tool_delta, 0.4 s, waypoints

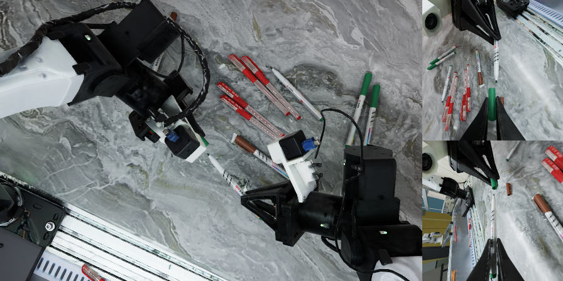R 61 661 5, -83 53 19, 55 72 41, 9. L -26 662 107, 61 67 -42, -72 24 -66, 11. Camera 746, 0 99 14, 100 0 0

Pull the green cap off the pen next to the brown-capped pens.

R502508508502503495491 L477502493494510501489
